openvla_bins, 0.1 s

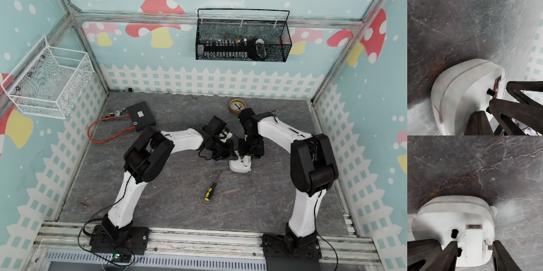R 187 93 934, -2 57 82, 99 13 -6, 35. L 136 95 940, 73 46 50, 67 -36 -65, 3. Camera 875, 2 -57 -82

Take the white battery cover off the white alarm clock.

128 128 128 128 128 128 96 128 128 128 128 128 128 11
